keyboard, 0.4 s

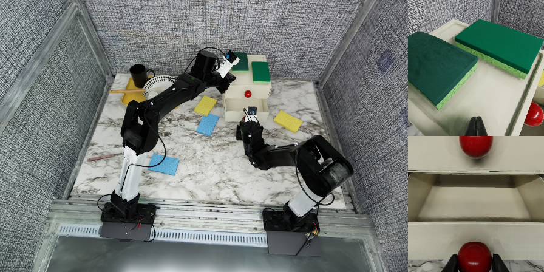R 182 782 575, 4 33 94, 100 -1 -4, 31. L 118 662 705, 76 41 50, 54 2 -84, 0. Camera 900, 0 84 54, 100 0 0

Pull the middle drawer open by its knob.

R> a1 s35 x31 L> d1 s1
